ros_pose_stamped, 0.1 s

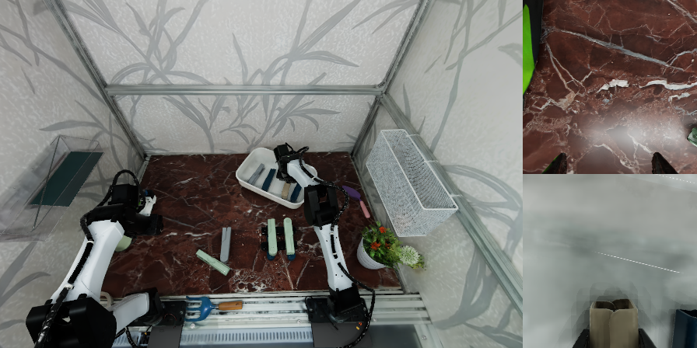R 565 -199 26, 40 -20 -89, -33 -94 6, 28. L 246 333 157, 33 0 -94, 0 -100 0, 57. Camera -108 -38 891, 63 -2 -78, -2 -100 1
right_pose: {position: {x: 0.5646, y: -0.1985, z: 0.0257}, orientation: {x: 0.961, y: -0.156, z: 0.220, w: 0.066}}
right_gripper: {position: 0.0283}
left_pose: {position: {x: 0.2457, y: 0.3330, z: 0.1565}, orientation: {x: -0.986, y: -0.001, z: -0.166, w: 0.001}}
left_gripper: {position: 0.0575}

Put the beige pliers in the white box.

right_pose: {position: {x: 0.5709, y: -0.1914, z: 0.0387}, orientation: {x: 0.959, y: -0.152, z: 0.233, w: 0.044}}
right_gripper: {position: 0.0403}
left_pose: {position: {x: 0.2456, y: 0.3330, z: 0.1564}, orientation: {x: -0.986, y: -0.001, z: -0.166, w: 0.001}}
left_gripper: {position: 0.0578}
